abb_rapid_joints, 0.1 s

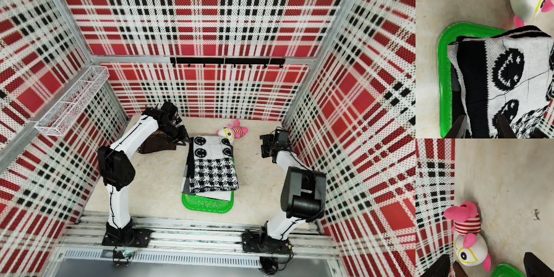R joints -10 98 60 -5 -14 73, 462 -343 129, 74 12 -67, -65 -17 -74, 69. L joints -20 121 116 -70 30 -30, 411 69 190, 5 -55 -83, 9 -83 55, 31. Camera -90 -62 862, 62 3 -79, 4 -100 0
T_ROB_R: MoveAbsJ [-9.6,97.5,59.8,-5.2,-14.4,72.7], vmax, fine, tool0;
T_ROB_R: g_MoveTo 68.7;
T_ROB_L: MoveAbsJ [-19.7,120.7,116.3,-69.6,30.4,-30.0], vmax, fine, tool0;
T_ROB_L: g_MoveTo 30.7;

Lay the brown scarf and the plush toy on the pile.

T_ROB_R: MoveAbsJ [-4.8,109.5,71.0,0.6,-16.7,67.7], vmax, fine, tool0;
T_ROB_R: g_MoveTo 69.7;
T_ROB_L: MoveAbsJ [-14.9,116.6,116.3,-73.3,22.3,-6.9], vmax, fine, tool0;
T_ROB_L: g_MoveTo 53.5;
